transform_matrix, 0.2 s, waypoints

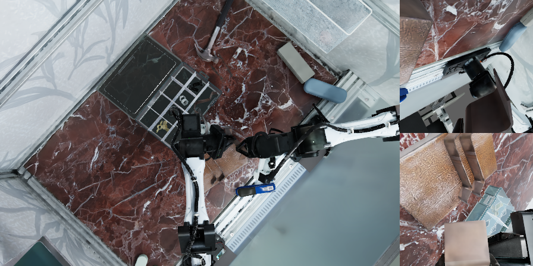R 175 -89 184, 41 48 -77, 49 60 63, 29. L 219 -92 151, -49 -64 -59, 36 -77 53, 2. Camera 265 17 1157, 5 -5 -100, -74 -67 0
right matrix: -0.766 0.494 0.411 0.175 0.642 0.597 0.481 -0.089 -0.007 0.632 -0.775 0.184; gripper: 0.029
left matrix: 0.791 0.362 -0.494 0.219 -0.049 -0.766 -0.640 -0.092 -0.610 0.531 -0.588 0.151; gripper: 0.002

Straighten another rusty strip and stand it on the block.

right matrix: -0.804 0.515 0.296 0.172 0.584 0.593 0.555 -0.093 0.111 0.619 -0.778 0.177; gripper: 0.000
left matrix: 0.833 0.200 -0.516 0.219 -0.219 -0.737 -0.640 -0.097 -0.508 0.646 -0.570 0.154; gripper: 0.000
